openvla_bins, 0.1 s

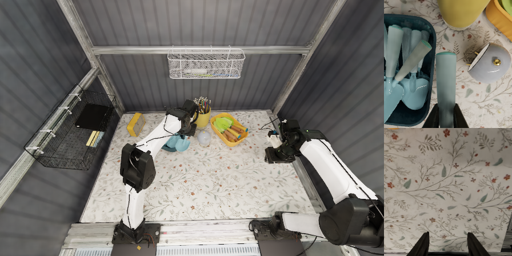R 382 152 699, 0 49 87, 100 -2 1, 50. L -24 23 814, 9 27 96, 96 23 -16, 19. Camera 799, -1 -63 -78

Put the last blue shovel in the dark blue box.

128 128 128 128 128 128 137 121 120 134 128 129 129 0
